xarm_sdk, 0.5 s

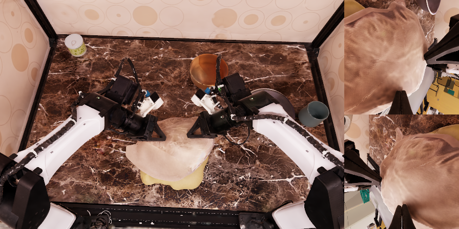R 256 -56 165, -11 74 -66, 21 -64 -74, 3. L 248 35 161, -17 -73 -66, -25 -61 75, 2. Camera -2 8 866, 42 -1 -91, -1 -100 0
right.set_servo_cartesian([255.7, -56.1, 165.3, -131.7, -4.7, 12.7])
right.set_gripper_position(29)
left.set_servo_cartesian([247.9, 34.8, 160.9, 131.3, -4.6, -16.7])
left.set_gripper_position(20)

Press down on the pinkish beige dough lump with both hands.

right.set_servo_cartesian([246.2, -64.6, 138.7, -136.0, -0.6, 12.5])
right.set_gripper_position(18)
left.set_servo_cartesian([247.0, 45.4, 128.8, 135.8, -0.7, -15.3])
left.set_gripper_position(21)
